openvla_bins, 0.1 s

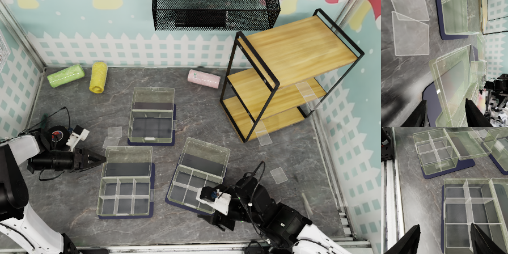R 44 227 733, -77 9 64, 29 -83 47, 64. L -306 115 847, 81 10 57, 58 -27 -77, 49. Camera 863, 4 -47 -88

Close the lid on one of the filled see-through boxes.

128 128 128 128 128 128 177 128 129 129 128 128 127 136
